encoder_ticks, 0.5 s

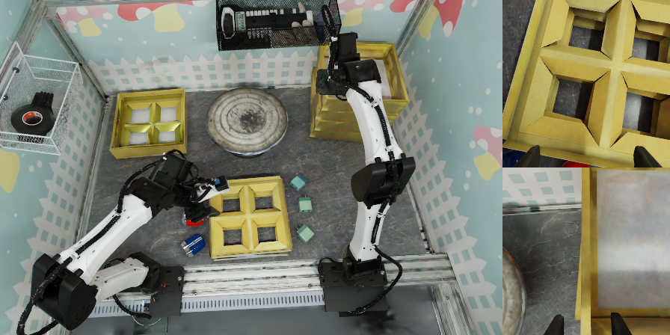R joints 9 118 131 -66 8 9, 514 -248 276, 60 -4 -80, -7 -100 1, 28. L joints -31 65 48 -46 24 39, 191 109 146, 13 -57 -81, -97 -25 1, 63. Camera -121 2 979, 45 -1 -89, -2 -100 0
2150,3394,3535,1301,2134,2154,28,1691,2788,2591,1527,2323,2494,63

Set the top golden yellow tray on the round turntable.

2150,3394,3539,1300,2134,2156,28,1604,2834,2619,1507,2298,2529,62
